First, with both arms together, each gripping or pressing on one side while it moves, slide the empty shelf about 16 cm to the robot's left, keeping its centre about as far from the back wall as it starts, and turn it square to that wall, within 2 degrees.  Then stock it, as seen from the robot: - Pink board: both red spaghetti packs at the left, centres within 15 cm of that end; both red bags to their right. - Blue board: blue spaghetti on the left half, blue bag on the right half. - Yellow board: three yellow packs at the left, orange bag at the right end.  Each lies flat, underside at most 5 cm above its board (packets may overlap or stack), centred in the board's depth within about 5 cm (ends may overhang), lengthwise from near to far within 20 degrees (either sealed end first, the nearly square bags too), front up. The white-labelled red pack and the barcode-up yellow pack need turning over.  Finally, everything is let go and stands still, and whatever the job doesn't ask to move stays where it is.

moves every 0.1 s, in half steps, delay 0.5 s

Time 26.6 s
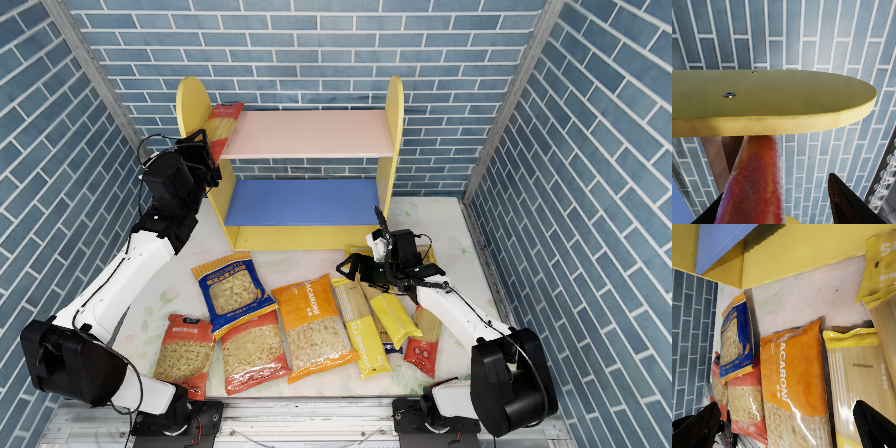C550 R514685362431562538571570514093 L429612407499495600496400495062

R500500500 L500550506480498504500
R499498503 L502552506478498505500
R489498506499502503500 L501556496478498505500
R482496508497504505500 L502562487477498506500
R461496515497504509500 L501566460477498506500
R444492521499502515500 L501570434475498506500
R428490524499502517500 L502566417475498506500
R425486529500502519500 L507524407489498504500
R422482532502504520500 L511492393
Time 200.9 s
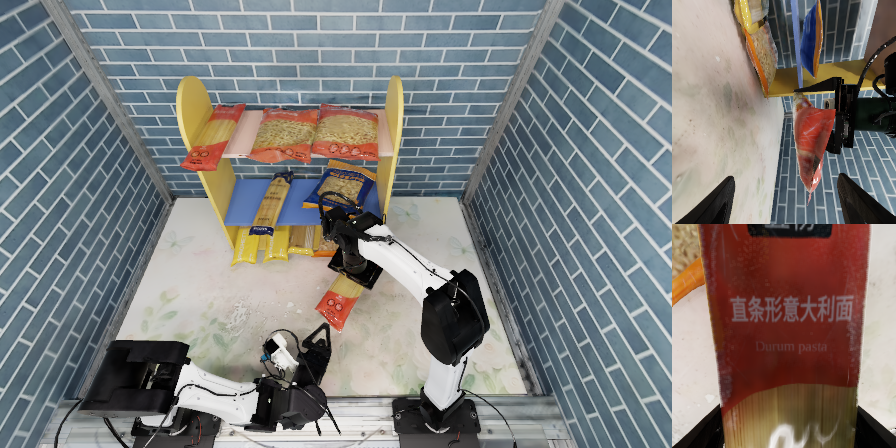C550 R516689360506599516585503448079 L498689323532515593513402512075

R513488496501502491490 L498450501506490481500
R511490496502500493490 L500452500506492481500
R509494497 L500460500505494484500
R508496497 L501468502502496487500
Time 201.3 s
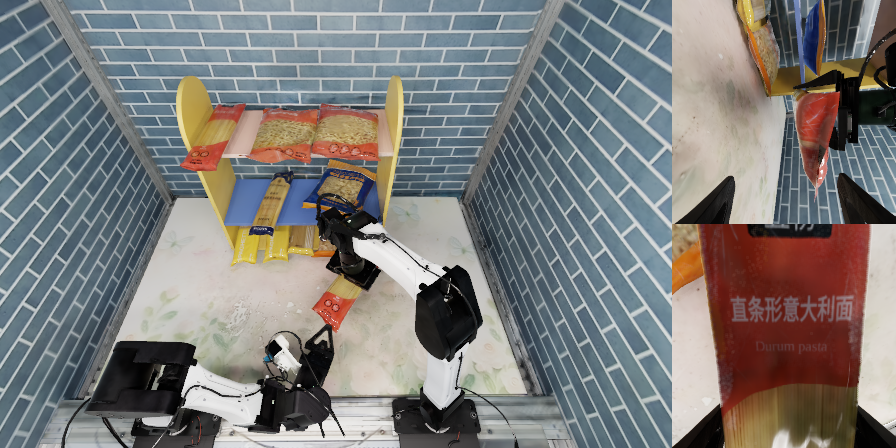C550 R516690360508599512584500445079 L498690322532516593514402512075

R504496499 L501478502501498491500
R502496499 L502488499
R500496500
L500504500
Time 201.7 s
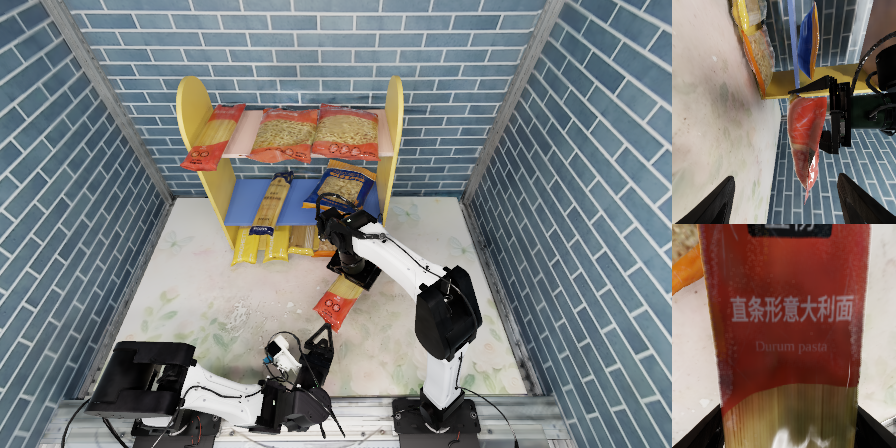C550 R517689359511599512583498445079 L498687322530512595510401510075

L502506499
L502506499
L500506500
L508504512498504501500
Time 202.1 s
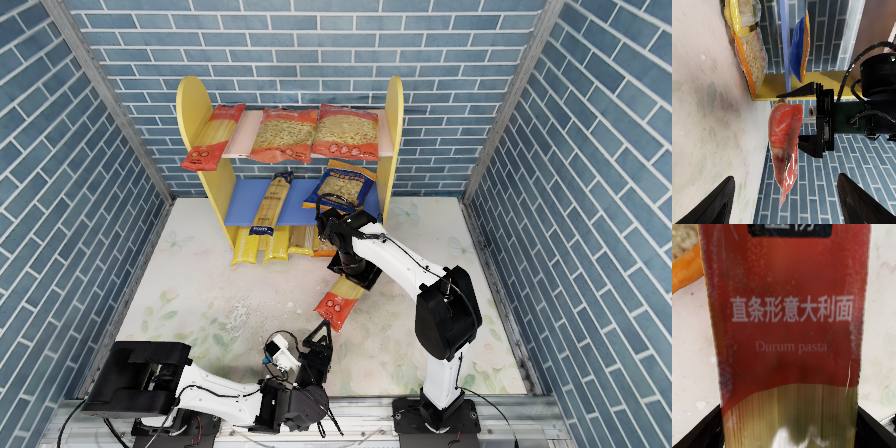C550 R518689359512598512583496445079 L498683323528510595504400509075

L516502524497506499500
L528502552497508497500
L534504577499506496500
L538512589
L539518586498506501500
L532516563498506501500
L525514542498504501500
